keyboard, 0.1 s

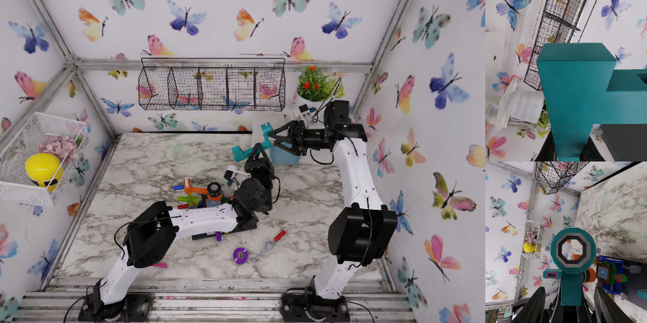R 109 526 524, -90 31 31, 38 91 19, 48. L 57 555 504, -1 -19 98, -40 -90 -17, 22. Camera 881, 1 77 63, 100 -1 0

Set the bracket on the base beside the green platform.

R> a3 f1 w1 L> x22
